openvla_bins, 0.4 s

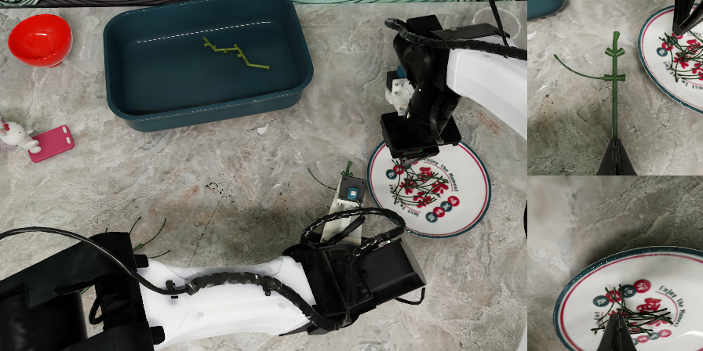R 228 -28 762, 2 48 88, 99 -15 7, 3. L 108 86 704, 16 -31 94, 98 20 -10, 4. Camera 716, -1 -45 -89

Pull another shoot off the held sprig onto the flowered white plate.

136 133 133 127 128 128 0 128 127 128 128 128 128 0
